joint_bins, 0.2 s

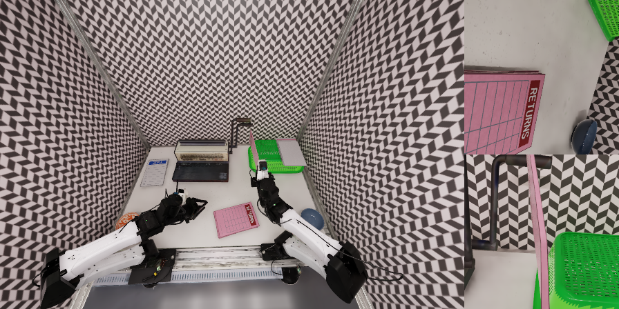R joints 31 52 28 17 31 -1, 321 -215 255, 99 -1 -11, 0 -100 8, 2. L joints -54 49 32 -15 2 -88, 178 60 176, 47 -70 -53, 29 -45 85, 30. Camera -126 -61 883, 65 -3 -76, -5 -100 0

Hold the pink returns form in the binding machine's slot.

157 143 136 128 143 195 0 116 137 142 138 66 103 84
